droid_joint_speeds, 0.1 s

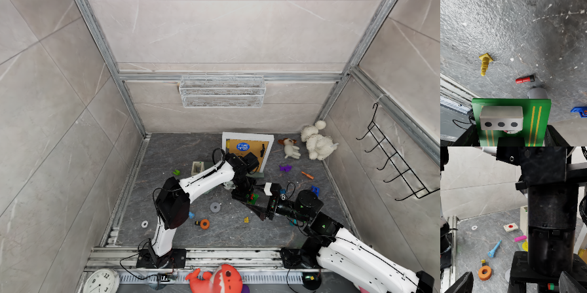R joints 44 36 25 4 -22 -2, 165 -63 268, 41 90 -13, 91 -42 0, 80. L joints -52 114 101 -66 20 -113, 216 -66 147, -16 -35 -92, 86 -50 4, 59. Camera -120 63 901, 64 0 -77, 0 -100 0

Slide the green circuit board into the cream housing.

[0.01, 0.00, -0.01, 0.02, 0.01, 0.00, 0.14, 0.05, -0.22, -0.13, 0.01, 0.27, -0.04, 0.80]
